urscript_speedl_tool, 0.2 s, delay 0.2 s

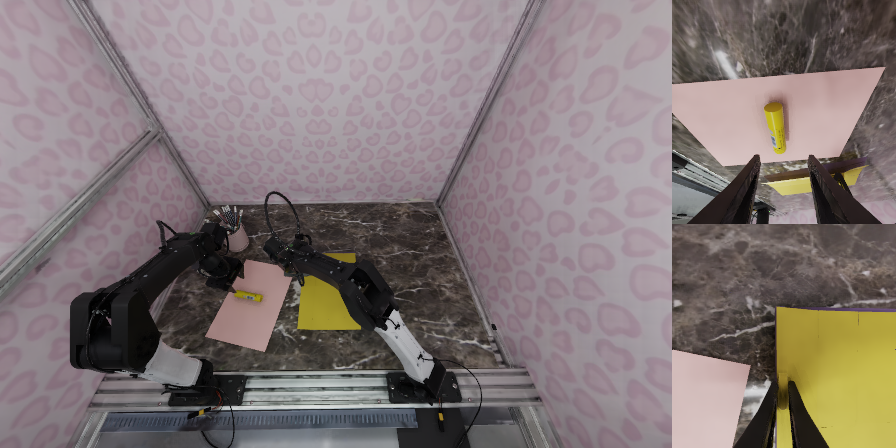R -125 762 413, 6 91 41, 100 -7 1, 8. L -339 715 330, 17 98 1, 28 -6 96, 48. Camera 802, 0 77 64, 100 0 0

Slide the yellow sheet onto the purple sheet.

speedl(in_tool([0.000, -0.007, -0.008, 0.02, 0.01, -0.01]), a=5) # right
rq_move(251) # right
speedl(in_tool([-0.001, 0.002, -0.001, 0.00, 0.01, -0.01]), a=5) # left
rq_move(114) # left
